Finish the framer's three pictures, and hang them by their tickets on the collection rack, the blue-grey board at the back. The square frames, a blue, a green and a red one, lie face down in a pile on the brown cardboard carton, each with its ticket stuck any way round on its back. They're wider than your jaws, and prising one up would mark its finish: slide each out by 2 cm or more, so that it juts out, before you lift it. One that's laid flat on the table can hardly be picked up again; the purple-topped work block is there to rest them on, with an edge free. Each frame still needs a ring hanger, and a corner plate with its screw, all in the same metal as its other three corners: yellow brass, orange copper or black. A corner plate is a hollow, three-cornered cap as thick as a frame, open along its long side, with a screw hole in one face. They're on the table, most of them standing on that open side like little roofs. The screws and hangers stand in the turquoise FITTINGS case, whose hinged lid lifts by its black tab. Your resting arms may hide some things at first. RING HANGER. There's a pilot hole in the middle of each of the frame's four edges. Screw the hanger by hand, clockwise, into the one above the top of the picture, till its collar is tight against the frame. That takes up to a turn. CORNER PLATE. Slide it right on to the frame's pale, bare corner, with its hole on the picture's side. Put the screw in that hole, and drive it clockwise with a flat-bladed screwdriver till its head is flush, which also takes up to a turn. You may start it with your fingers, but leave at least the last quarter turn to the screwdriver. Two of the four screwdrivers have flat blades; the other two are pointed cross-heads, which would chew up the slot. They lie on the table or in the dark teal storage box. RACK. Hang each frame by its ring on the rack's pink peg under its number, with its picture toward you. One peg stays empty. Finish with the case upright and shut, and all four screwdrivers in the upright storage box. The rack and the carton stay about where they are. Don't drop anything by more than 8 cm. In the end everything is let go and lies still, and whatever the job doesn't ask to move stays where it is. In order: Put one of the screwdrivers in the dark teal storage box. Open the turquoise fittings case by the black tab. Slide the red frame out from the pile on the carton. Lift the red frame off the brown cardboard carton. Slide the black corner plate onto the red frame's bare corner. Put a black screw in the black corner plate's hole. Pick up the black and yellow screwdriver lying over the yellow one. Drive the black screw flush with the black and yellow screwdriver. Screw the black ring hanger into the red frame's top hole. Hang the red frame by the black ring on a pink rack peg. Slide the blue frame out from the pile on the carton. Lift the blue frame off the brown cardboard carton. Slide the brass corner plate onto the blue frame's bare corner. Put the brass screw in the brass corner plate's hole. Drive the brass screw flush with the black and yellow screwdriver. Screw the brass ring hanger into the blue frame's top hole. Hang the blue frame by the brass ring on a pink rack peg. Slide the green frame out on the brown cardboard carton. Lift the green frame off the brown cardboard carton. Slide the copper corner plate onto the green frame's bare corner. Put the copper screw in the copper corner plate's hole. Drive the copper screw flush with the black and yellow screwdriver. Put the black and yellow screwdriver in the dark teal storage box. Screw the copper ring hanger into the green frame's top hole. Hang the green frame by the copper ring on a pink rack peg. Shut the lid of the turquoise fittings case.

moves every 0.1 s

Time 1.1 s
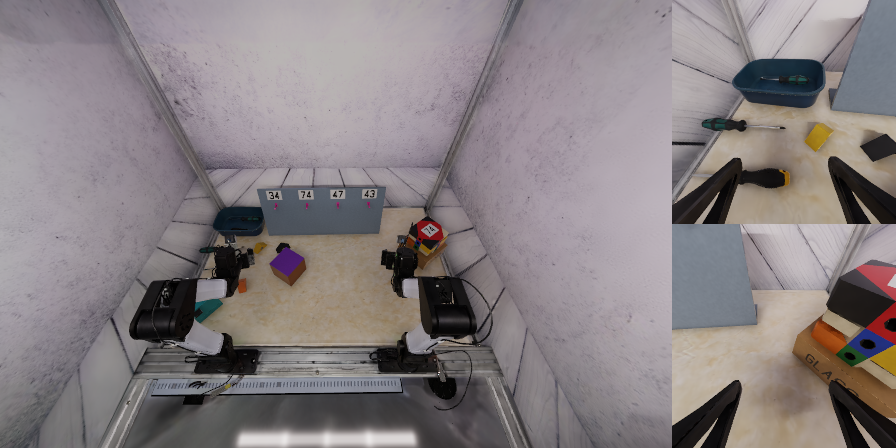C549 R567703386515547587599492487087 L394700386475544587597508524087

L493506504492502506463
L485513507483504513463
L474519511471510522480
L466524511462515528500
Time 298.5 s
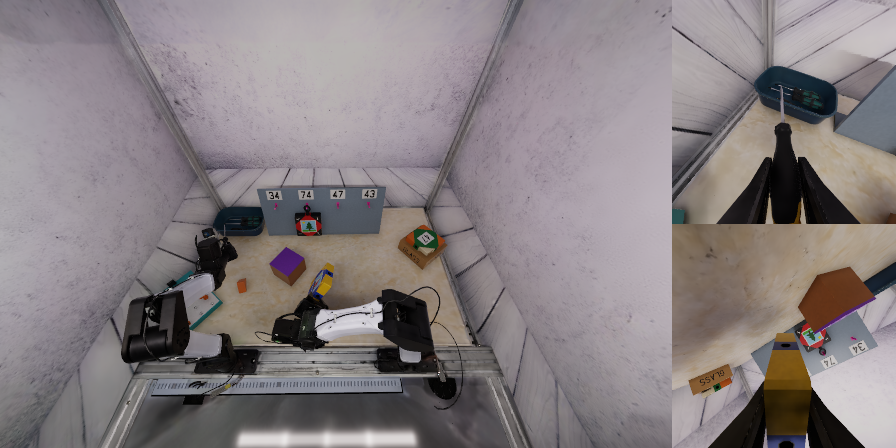C549 R482693331499552585417452528030 L385690385474546585592485536025

L512479498507511500490
L508480501506507501490
L506483502505504501490
L504484502505503501490
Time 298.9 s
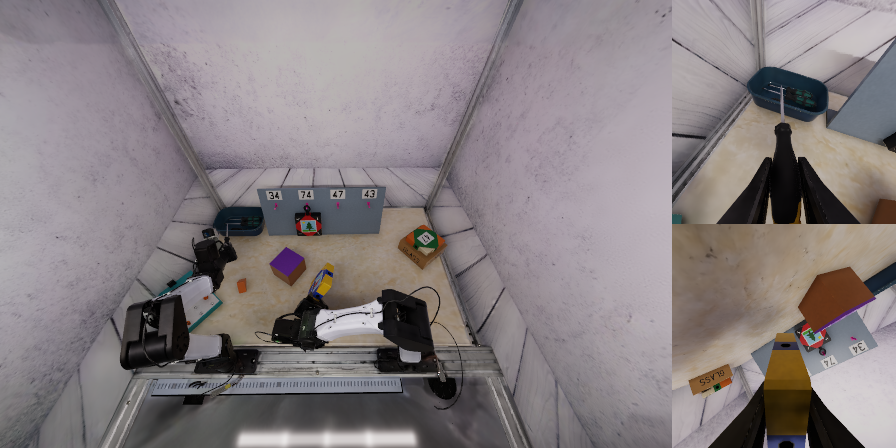C549 R482693331499552585417452528030 L386689385479545587594485530025

L503483502505502501490
L503483502505502501490
L502485501505501501490
L501488502504501500490
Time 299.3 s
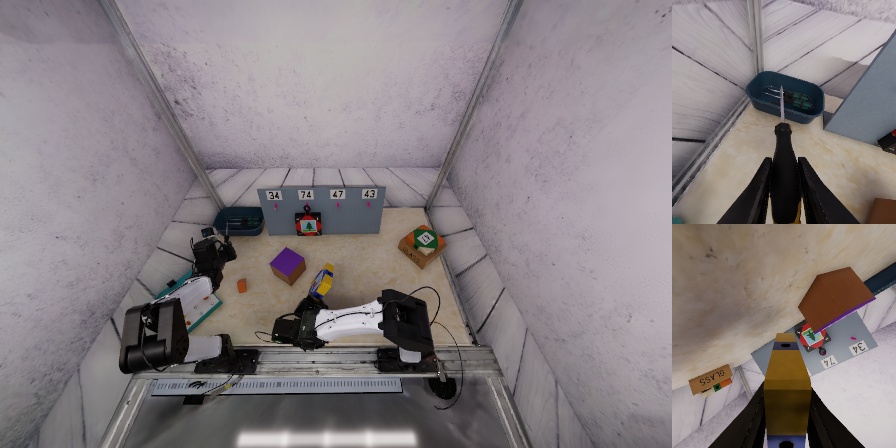C549 R482693331499552585417452528030 L387686385480543588595484529025

L501493502
L501496502
L500497502
L499497502
L499497502
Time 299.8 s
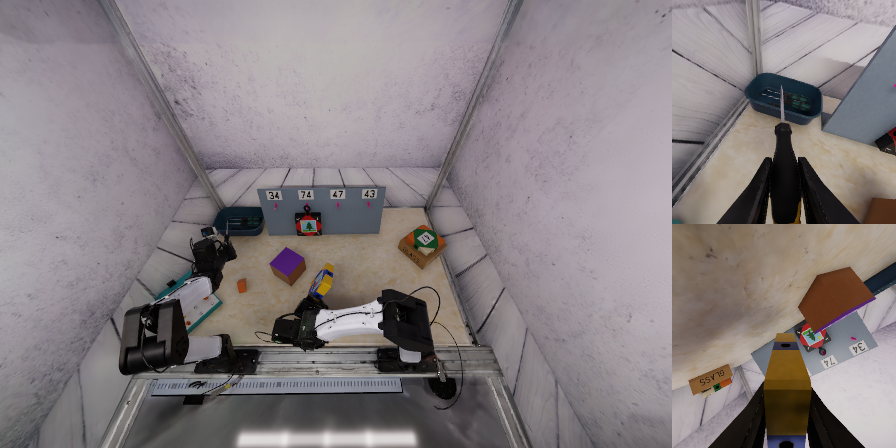C549 R482693331499552585417452528030 L387685385481542589595484528025

L500497501
L499498501
hold
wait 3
R507502506496507506490 L505497500501500498490
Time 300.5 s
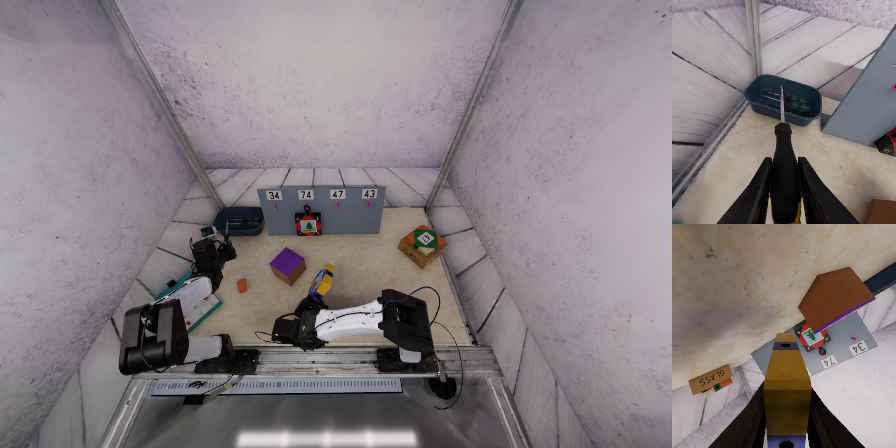C549 R482693331499552585417451529030 L387685385481541589595484528025

R513503512493515513490 L511495499502500496490
R521503517488527523490 L520492498503501493490
R526502521485535530490 L527490497504501491490
R525499518484541535490 L530492495503501488490
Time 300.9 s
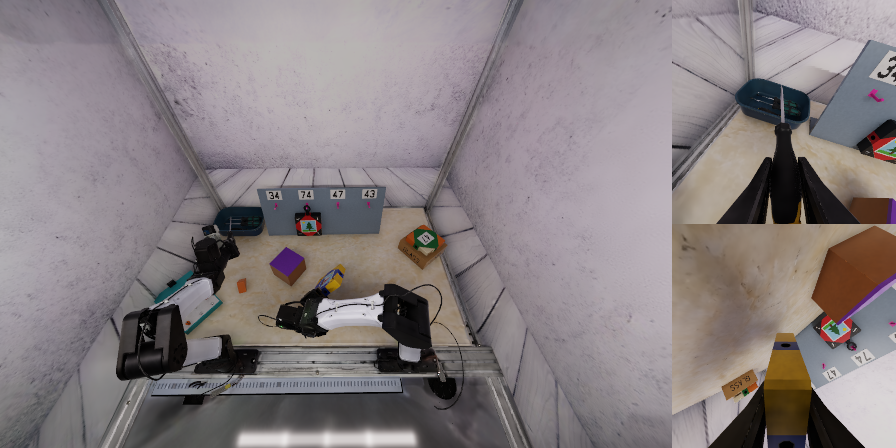C549 R489696337510561579437443553030 L393680386486537592594477524025

R523497514484543538490 L528497492500499486490
R520494510484544538490 L530500490498499483490
R519493507484544538490 L534500488497499481490
R517490505485544537490 L539496487497500480490
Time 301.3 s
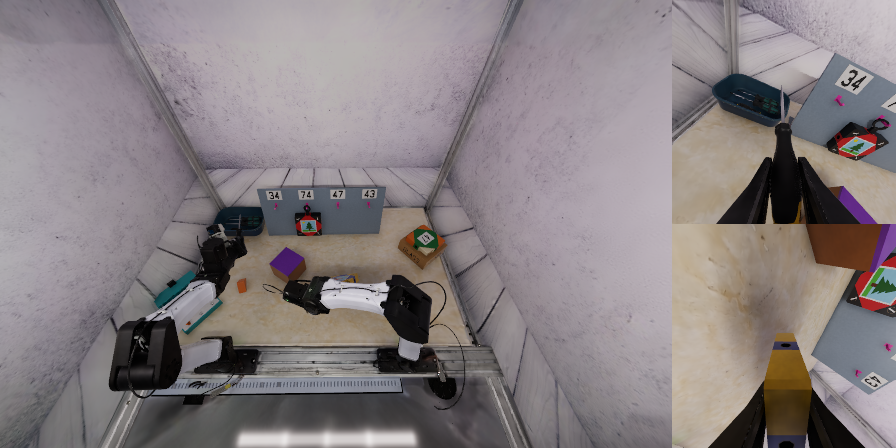C549 R496697343519576562487439578030 L405676384495535593590462520025

R515488503485544536490 L541492487497500479490
R512487501485545535490 L540488488496500479490
R509486500485546534490 L538485489496500479490
R508487498485547533490 L535484488496499479490
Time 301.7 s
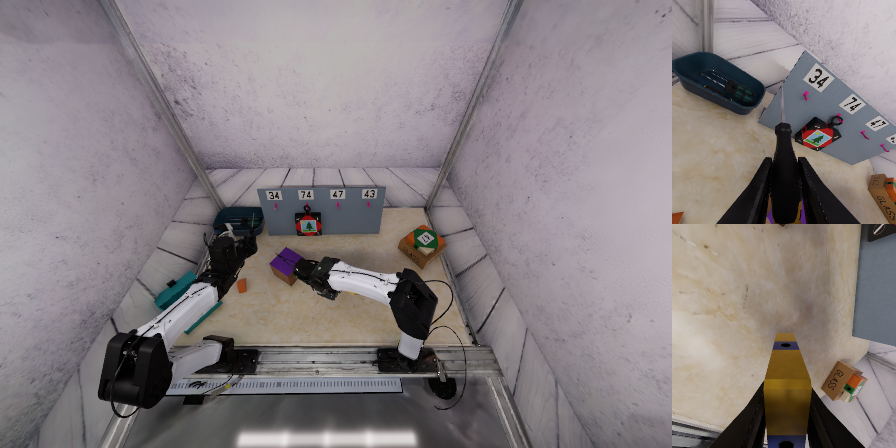C549 R501696346519588543539453579030 L419670381507535594581444515025

R507487497484547532490 L534486487495499480490
R506487496484547531490 L533486487494498481490
R504486497483548530490 L531485488494498482490
R501485497483548528490 L530485489494498482490
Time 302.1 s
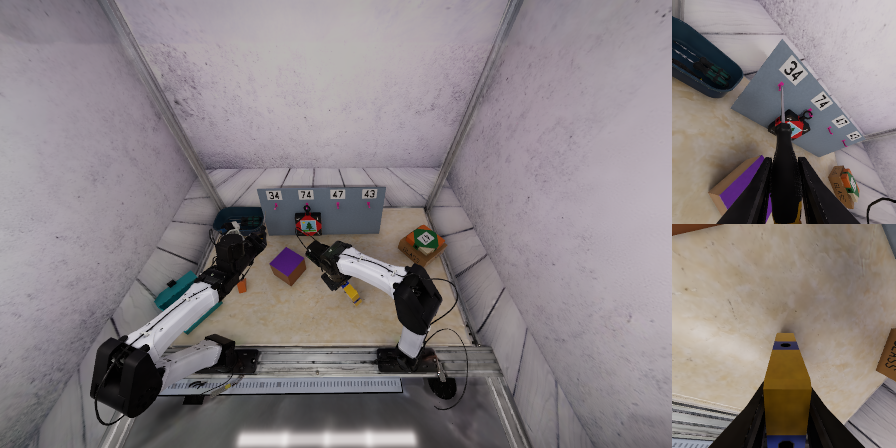C549 R505695348511597523581478554030 L432663378517534593569429513025

R500484497482549527490 L528485489493497483490
R499486497481549525490 L529486490493497484490
R499489497479549523490 L529487490493498485490
R499491498478549522490 L530490491493498486490
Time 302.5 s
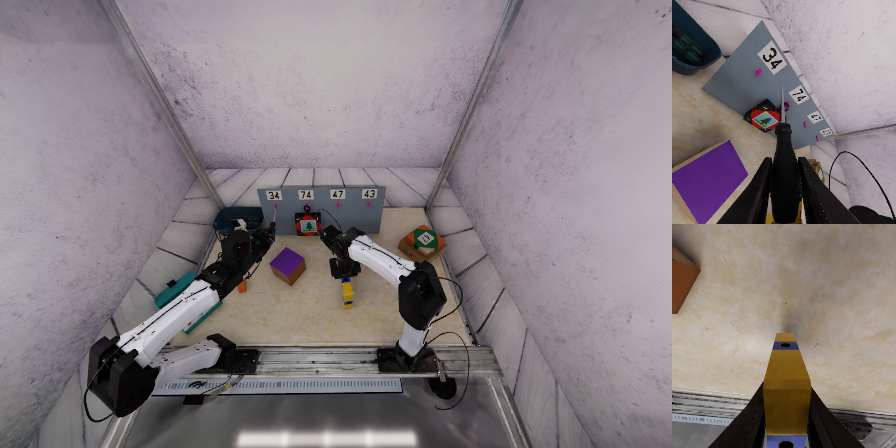C549 R508693351498600506599502510030 L444654375525531592556418513025

R498493499477549521490 L530494492492497487490
R498494501476549519490 L533497492492498488490
R497493502475549519490 L533498493492498488490
R497492504474548518490 L535499492492498489490
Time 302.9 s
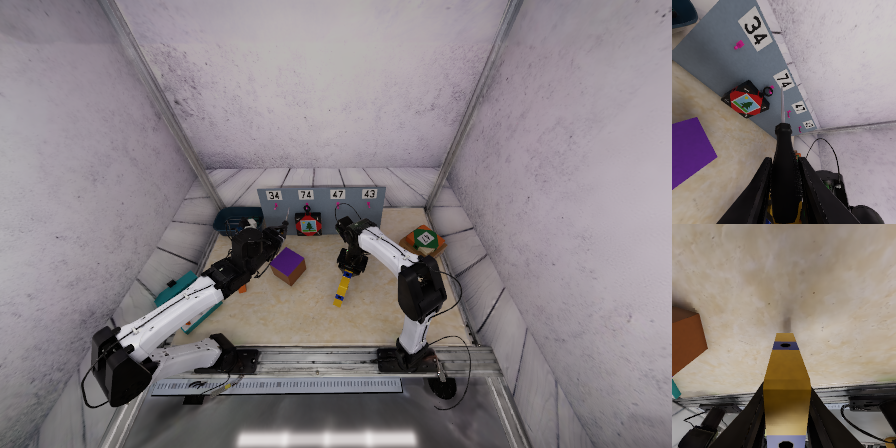C549 R512694354483598492591512461030 L457649372532530590543411515025

R498491505473548518490 L536500491492498490490
R499491506472548517490 L539502489491499490490
R500490507471548516490 L540505488491499491490
R501490508470548516490 L543509485490500492490
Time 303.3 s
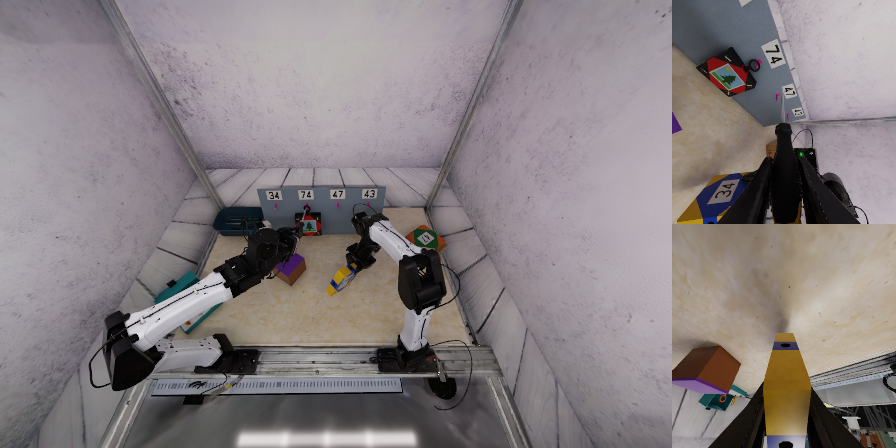C549 R517695359467593482561507421030 L472647368540531586532407518025

R502490509470548516490 L545512482489501493490
R503489510469547516490 L548516477488502494490
R504489510468547516490 L549519473487502495490
R506489511467546516490 L551525466486504497490
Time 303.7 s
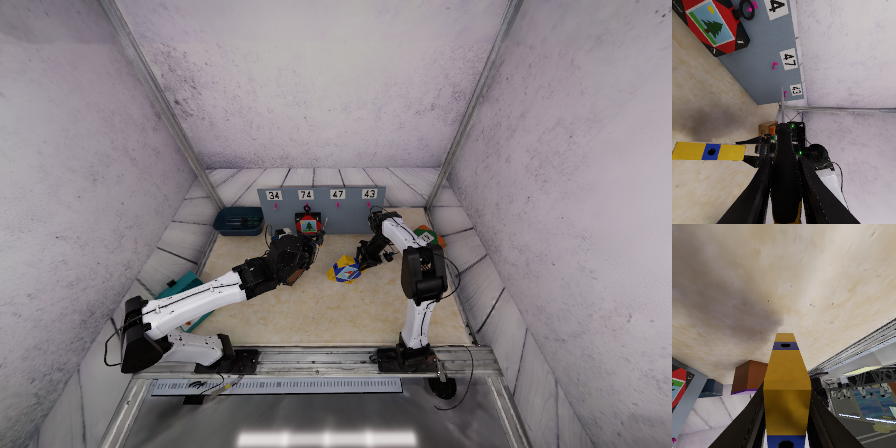C549 R524697364450584480518487402030 L490648359549534580525406525025

R508489512467545516490 L551529461485505499490
R508489511470541515490 L546531459486506501490
R508488510473537515490 L542531459487506503490
R504487508479528514490 L530527466490504504490
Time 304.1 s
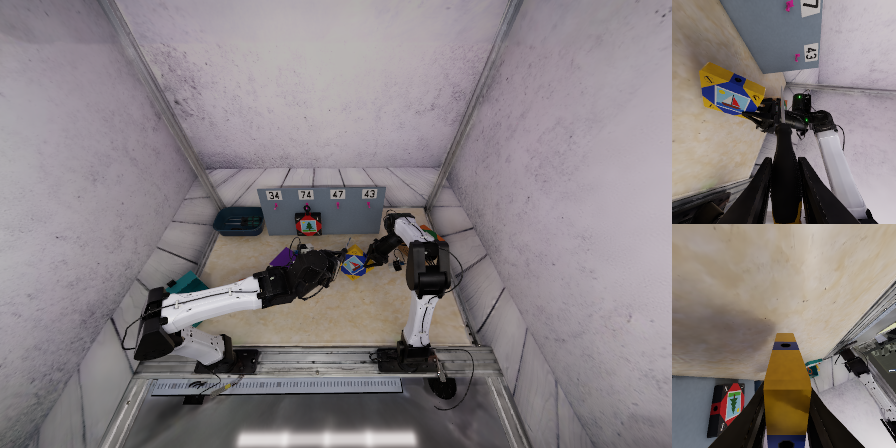C549 R531699368438576483482465408030 L507654345559542569525409533025

R501488505483521513490 L522522473492502505490
R495489502488513512490 L509517486495500505490
R491487499491508511490 L502514495497498505490
R489485499494506510490 L497513500499497506490
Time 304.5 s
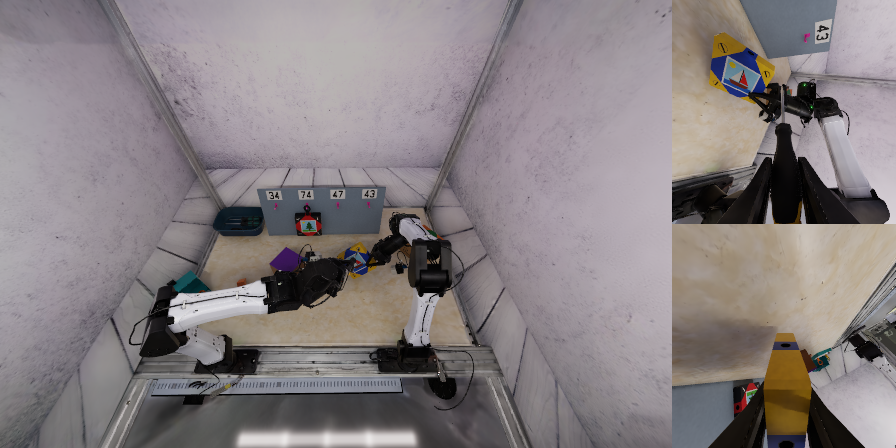C549 R533700369434574484472457414030 L512656340562544565526410536025

R489484498495505510490 L497513500499497506490
R490485498495504509490 L496513501499497506490
R490485498496504509490 L496513501499498506490
R491486499496503509490 L497511501499498505490
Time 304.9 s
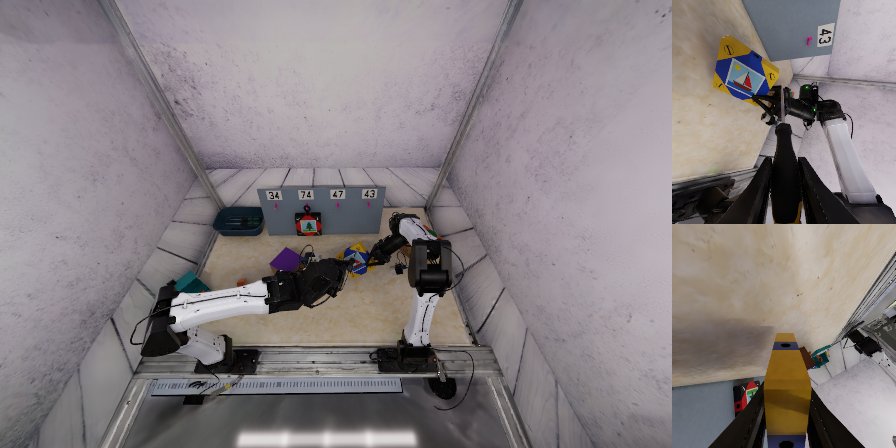C549 R532698369432571484472454416030 L511657340560546566527411537025

R492488500497503507490 L498508500500499504490
R494491500498502506490 L499504500
R497496500499501503490
hold
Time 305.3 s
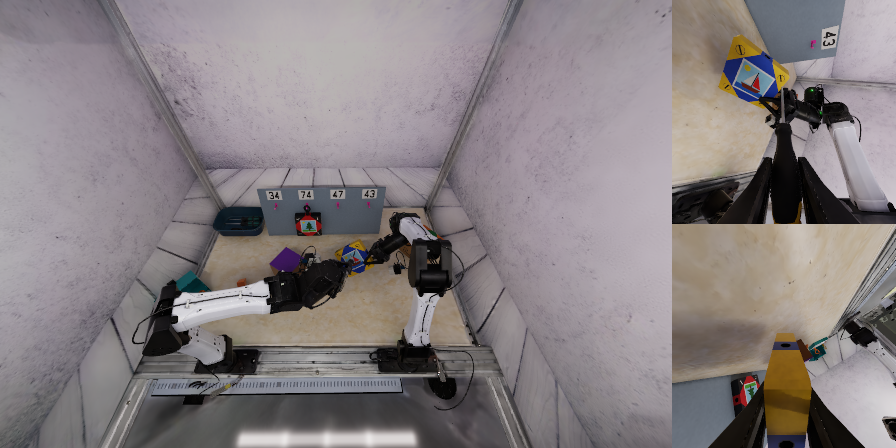C549 R531696369428567484473451417030 L511659340558548566530412538025

hold
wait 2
L502501504499500498490
L503502507498500496490
L504504510498500495490
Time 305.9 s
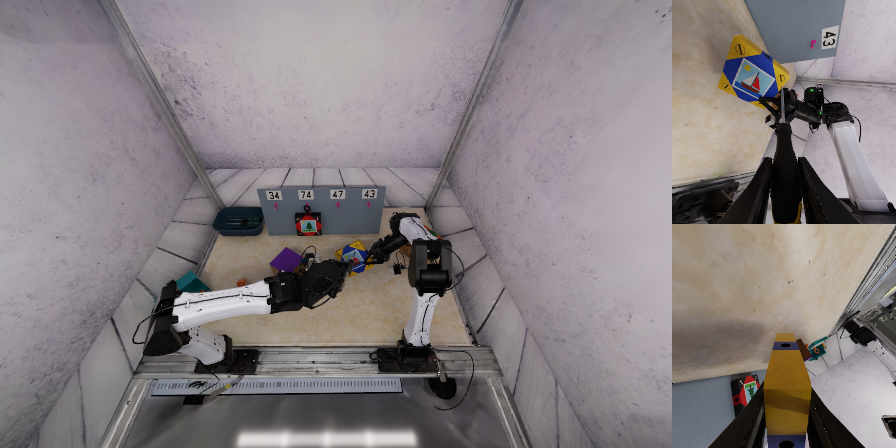C549 R531696369427567484473451417030 L511659341558548566529412538025

L504504508498500494490
L503505508497500495490
L502508507497500496490
L502511508497500496490
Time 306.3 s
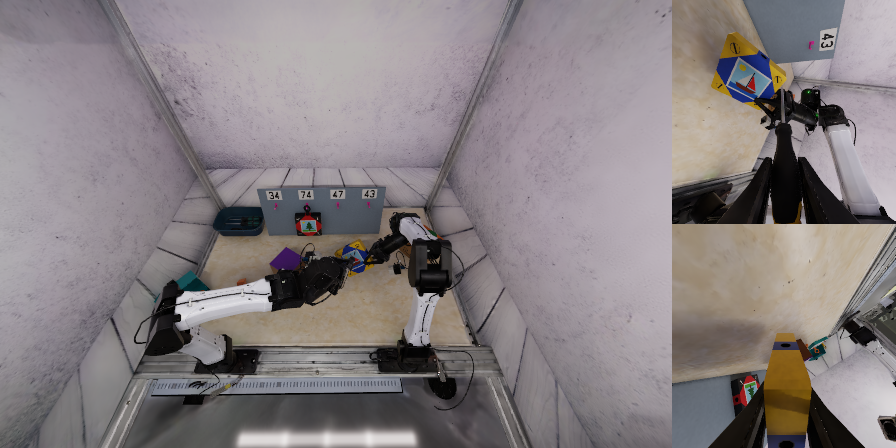C549 R531696369427567484473451417030 L512659343559546566525411539025

L502512509497500497490
L502512507497500497490
L502509504497500498490
L501507502498501498490
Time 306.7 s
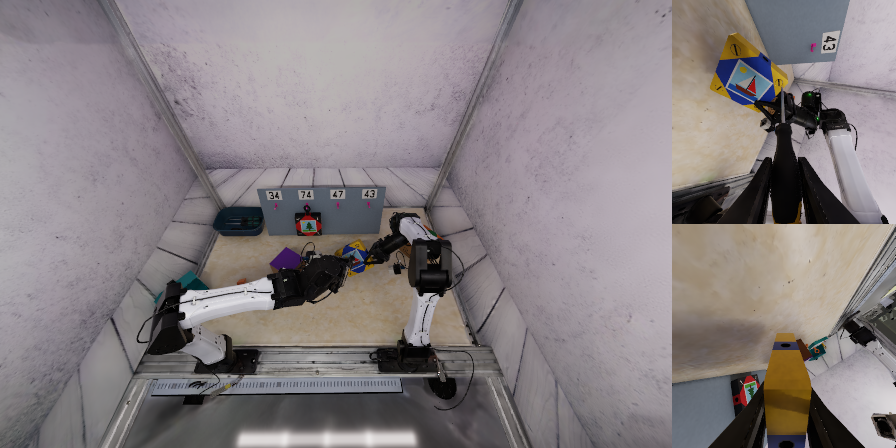C549 R531696369427567484473451417030 L512660345559546566524412540025

L501506501
L500506501
L500507501
L500506501
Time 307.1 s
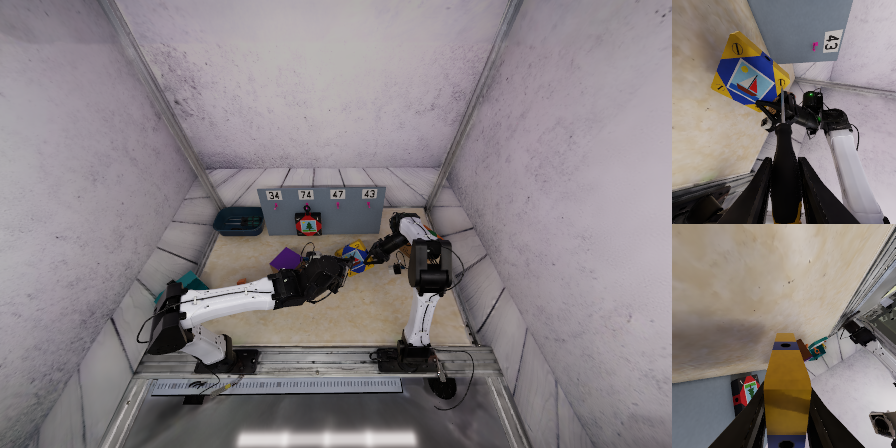C549 R531696369428567484473451417030 L512662345560546566524412541025

L500502500
hold
hold
hold
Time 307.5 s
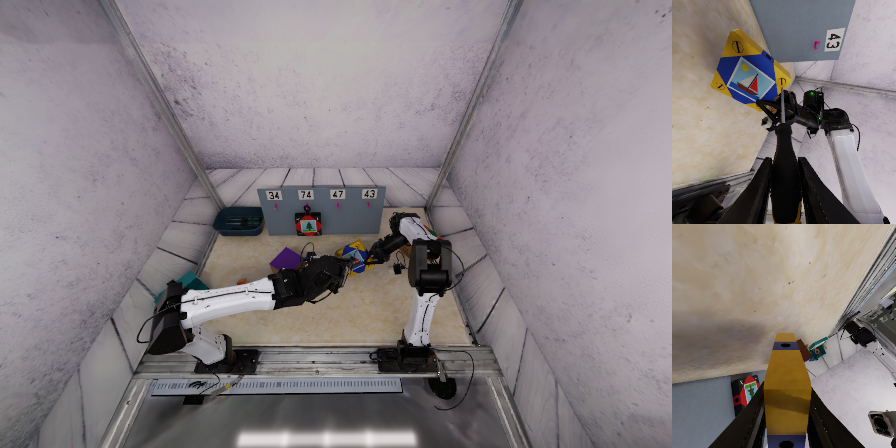C549 R531696369428567484473451417030 L512662345560546565523412541025

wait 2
L500500502
L500501503
L501502504500499500490
L502502505
L503503505499499501490
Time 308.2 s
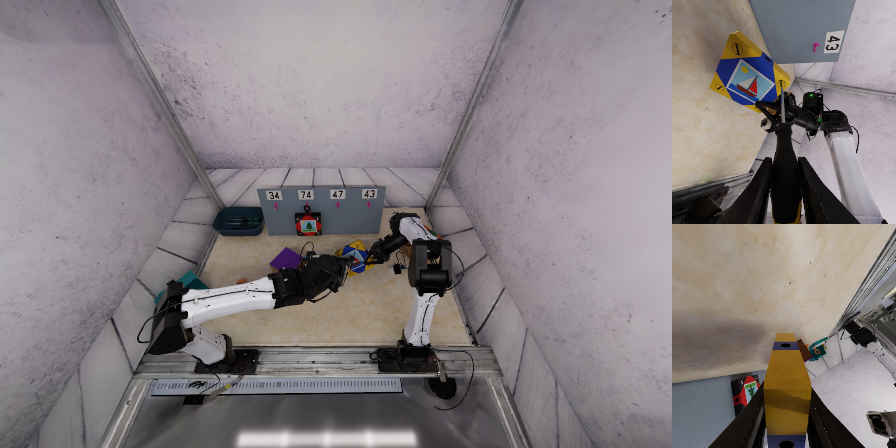C549 R531696369428567484473451417030 L512662346560546565522412542025

L503504505
L503501503
L503498502
L503497502
L503497502
L503497502
L503497502
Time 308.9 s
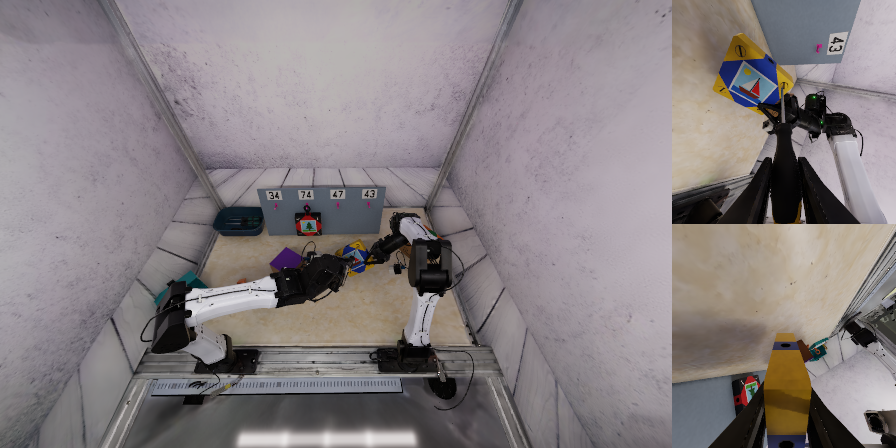C549 R531696369428568484472451417030 L512664347559547565523412542025

L502497501
R498499498 L501497501
R498499498 L500497500
R499499498 L500498500
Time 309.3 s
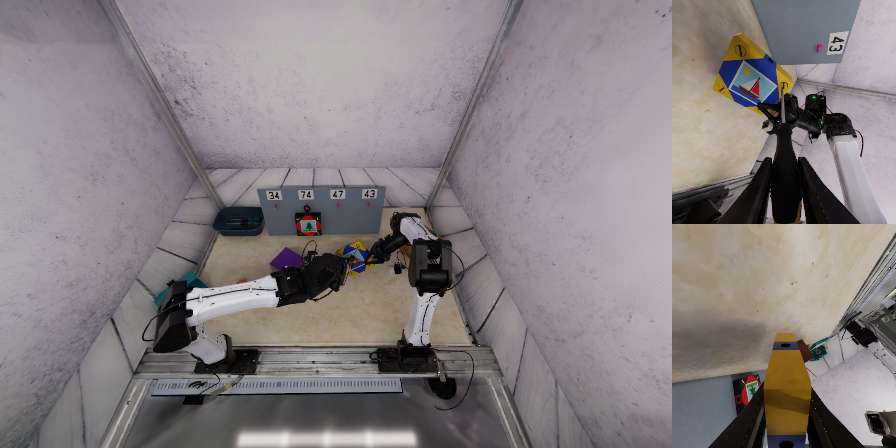C549 R531696370428568485472452417030 L513663347559547565523413543025

hold
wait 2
L501500501
L502500502500499500490
L501500502
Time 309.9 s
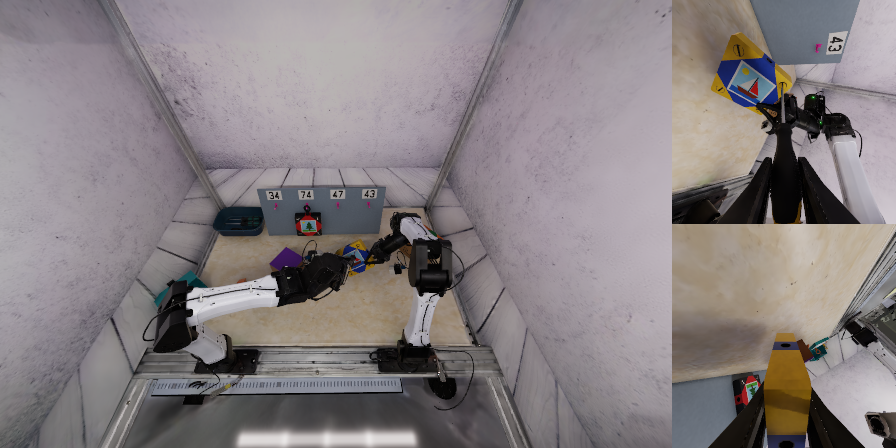C549 R531696369428568484472451417030 L513663347559547565523412543025

L501500502
hold
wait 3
L500501502504506511490
L500502502508512522490
